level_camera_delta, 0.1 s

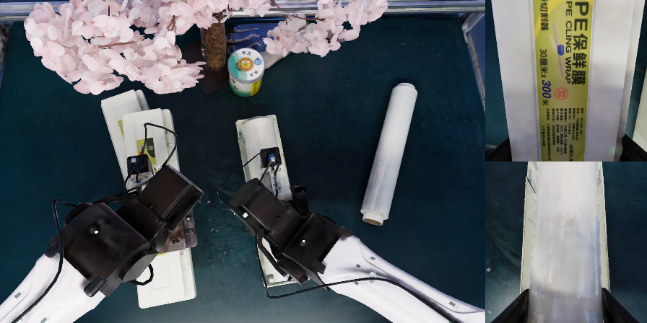R 55 695 150, -8 83 55, 99 -1 16, 66. L -142 624 82, -5 97 24, 98 1 18, 86. Camera 769, 0 95 30, 100 0 0

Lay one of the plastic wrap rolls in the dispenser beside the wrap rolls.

R499510500500500500459 L500500500500500500460
